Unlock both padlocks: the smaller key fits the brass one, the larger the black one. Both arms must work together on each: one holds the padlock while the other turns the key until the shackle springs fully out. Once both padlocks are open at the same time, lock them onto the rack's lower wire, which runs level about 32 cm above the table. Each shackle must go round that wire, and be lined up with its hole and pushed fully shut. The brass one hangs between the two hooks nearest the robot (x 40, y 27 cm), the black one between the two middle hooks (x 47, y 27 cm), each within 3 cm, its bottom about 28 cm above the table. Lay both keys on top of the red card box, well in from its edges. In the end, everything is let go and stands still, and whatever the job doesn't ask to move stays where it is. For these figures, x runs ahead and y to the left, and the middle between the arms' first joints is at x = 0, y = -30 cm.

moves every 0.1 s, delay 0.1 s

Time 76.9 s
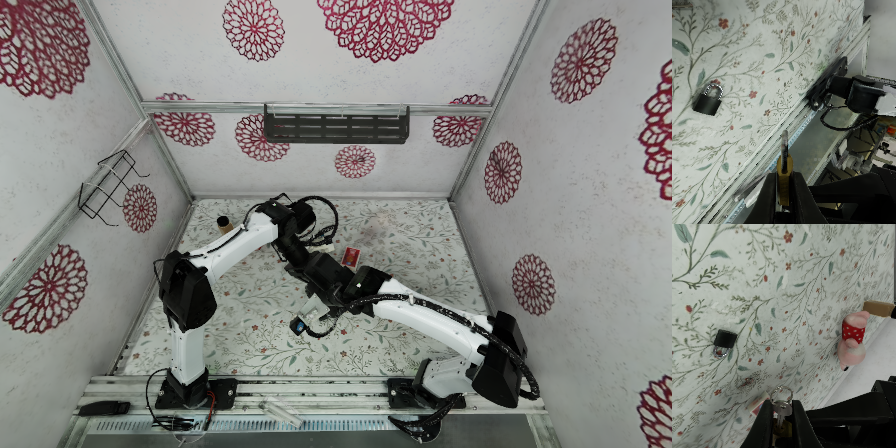C549 R490675336458582538438443555013 L488671336553575460564434461011

R506511498488509500490 L483503555522493503490
R512515499485512499490 L480504563525491505490
R517520498483514497490 L475506570529489508490
R519520496483514496490 L475506569529488509490
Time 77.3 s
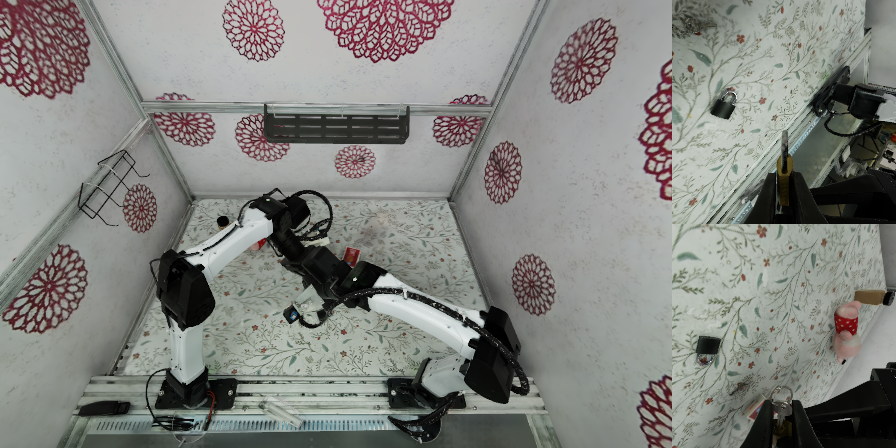C549 R487675341456580540448441562013 L486670341554577466565436459011

R524523498482516495490 L468505575531486512490
R525523499482517495490 L465500576530484512490
R513517499485513499490 L480493562527488506490
R507515501486513501490 L485485561528488503490
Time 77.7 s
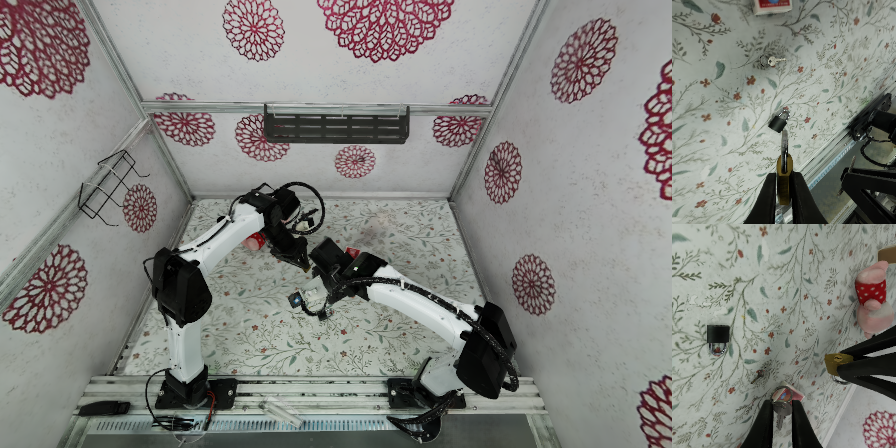C549 R495679344466586539461450577013 L476676355544589486578455457011

R505513502486514502490 L485480563529487502490
R503512501487512502490 L485478560527487501490
R503513502487512503490 L482475562528486501490
R504514502486513503490 L480473564529485502490
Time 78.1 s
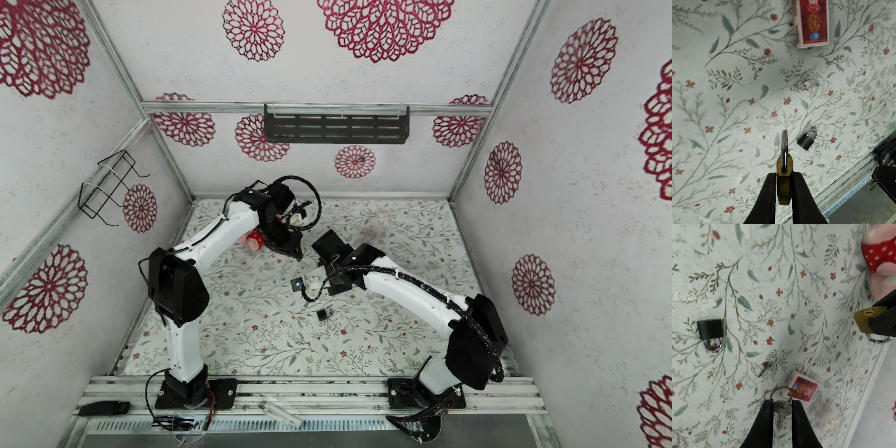C549 R498681349472588538476455586013 L471678364537593502585467458011

R503513500487511503490 L483473560528487501490
R502513501487513504490 L479470561529486501490
R502513500486514504490 L476467562530484501490
R500512498487512504490 L479468558528486501490
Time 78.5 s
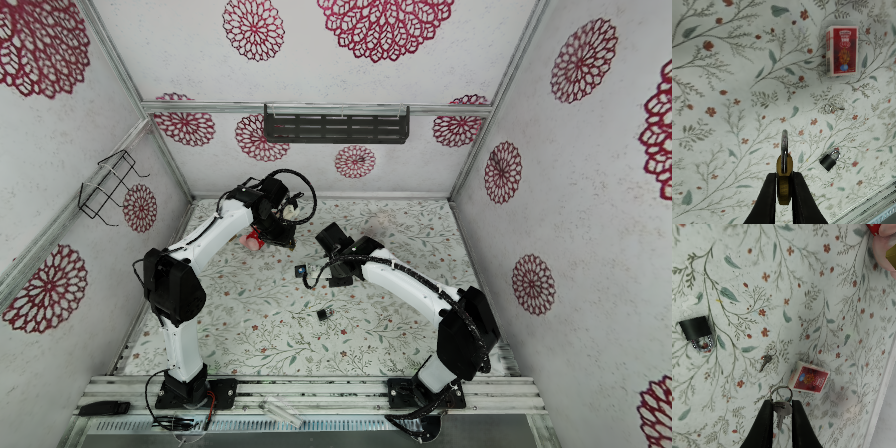C549 R500683355477590538492460591013 L465677374530594517590478463011

R501513500486513504490 L476467558528484501490
R501514501486514504490 L473466559529483502490
R500513499487512504490 L476466555528485501490
R501515500487513505490 L472462556529483501490
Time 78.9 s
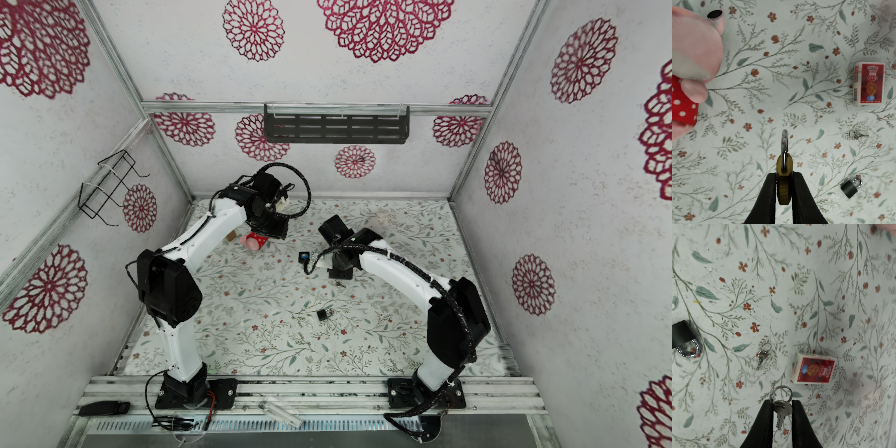C549 R502685360481591536510465593013 L458676383521592532595488471011

R501515500486514505490 L469459557530482501490
R499514499487512505490 L473460552529484500490
R499514500487513505490 L468457552530483501490
R500516500486515505490 L465454552531481501490
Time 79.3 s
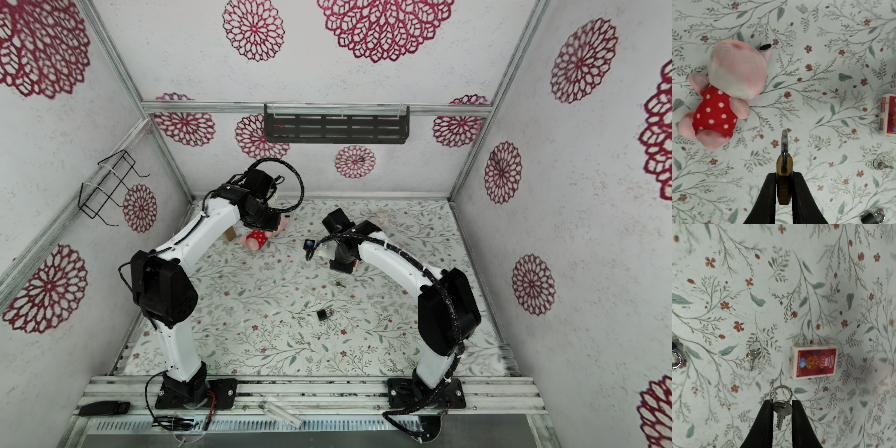C549 R505688365485593535527470592013 L451675390512589545598496481011

R498514498487512505490 L470454549530483501490
R499515500487514505490 L466452548531481501490
R500516500486516505490 L463450547532480501490
R497514497488512505490 L467451543530483500490
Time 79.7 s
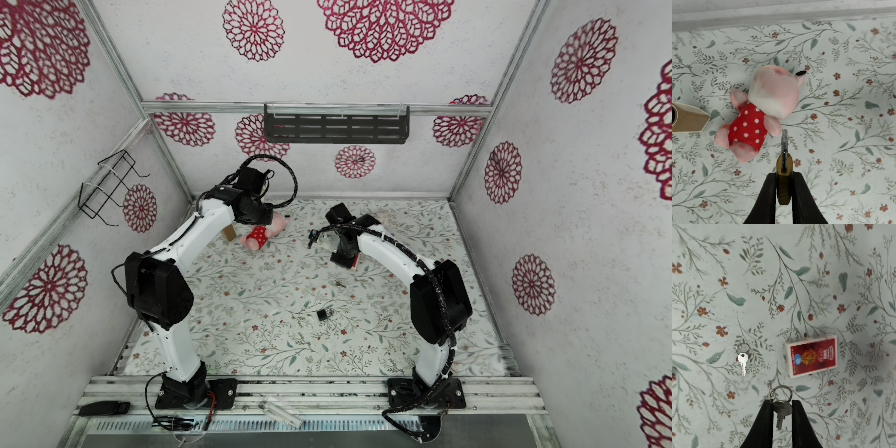C549 R507690371488594532544476587013 L443673397501583556600503493011

R499516499487514505490 L462447543531481501490
R500517500486516505490 L459444542533479501490
R497514498488513505490 L465447537531482501490
R499516499487515505490 L461445535532480501490
